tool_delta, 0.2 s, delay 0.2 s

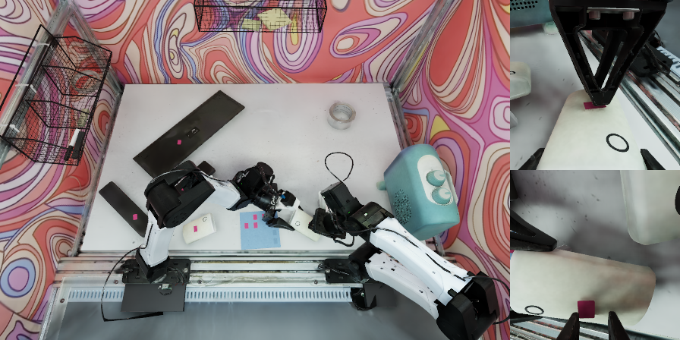R 174 882 264, -37 91 17, 90 40 -17, 22. L 117 895 294, 85 35 -40, -42 -2 -91, 65. Camera 945, -1 89 46, 100 1 0

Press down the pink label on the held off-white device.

R501496497503501500499 L500500500500500500490
